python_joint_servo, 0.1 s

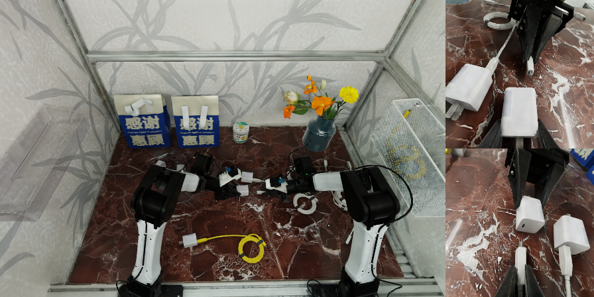R joints 11 118 60 -7 -58 -76, 361 -90 24, 7 88 -48, 97 5 23, 11. L joints -20 123 66 3 55 41, 370 21 23, 2 -88 -47, -99 -9 12, 35. Camera -111 84 875, 63 -1 -77, 0 -100 1
right.servo_j([0.187, 2.059, 1.053, -0.123, -1.009, -1.334])
right.gripper.move(0.011)
left.servo_j([-0.342, 2.148, 1.146, 0.054, 0.963, 0.718])
left.gripper.move(0.035)

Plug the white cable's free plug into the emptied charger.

right.servo_j([0.187, 2.059, 1.052, -0.120, -1.009, -1.334])
right.gripper.move(0.000)
left.servo_j([-0.344, 2.145, 1.139, 0.055, 0.960, 0.725])
left.gripper.move(0.000)
